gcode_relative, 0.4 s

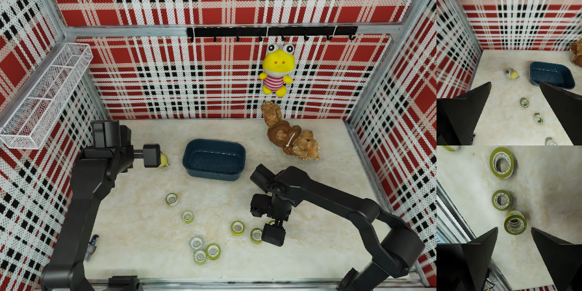R 214 -124 84, -3 -2 -100, 93 -36 -2, 59. L 351 307 287, 75 1 -66, 2 -100 0, 86. Camera -122 55 877, 64 0 -77, -1 -100 -1

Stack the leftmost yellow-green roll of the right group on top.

T1 G91 G1 X-2.3 Y11.4 Z5.2 A0.1 B-0.2 C-0.9 S60.6
